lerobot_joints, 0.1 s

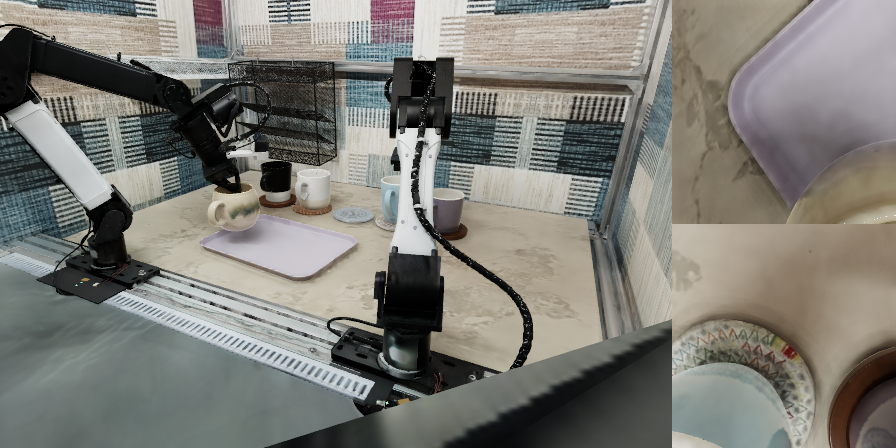R joints 18 132 126 -66 2 6, 497 -155 102, 28 5 -96, 19 -98 1, 7. L joints -32 64 45 -42 -12 19, 250 188 119, 50 -9 -86, -66 -68 -31, 9. Camera -446 -425 395, 82 42 -38, 46 -89 0
{"right_j1.pos": 17.8, "right_j2.pos": 132.1, "right_j3.pos": 125.6, "right_j4.pos": -66.2, "right_j5.pos": 2.4, "right_j6.pos": 6.1, "right_grip.pos": 8, "left_j1.pos": -31.9, "left_j2.pos": 63.9, "left_j3.pos": 45.5, "left_j4.pos": -42.1, "left_j5.pos": -11.5, "left_j6.pos": 19.0, "left_grip.pos": 9}

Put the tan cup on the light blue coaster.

{"right_j1.pos": 17.8, "right_j2.pos": 132.1, "right_j3.pos": 125.7, "right_j4.pos": -66.2, "right_j5.pos": 2.4, "right_j6.pos": 6.1, "right_grip.pos": 0, "left_j1.pos": -32.0, "left_j2.pos": 64.7, "left_j3.pos": 45.8, "left_j4.pos": -41.6, "left_j5.pos": -11.4, "left_j6.pos": 18.8, "left_grip.pos": 0}
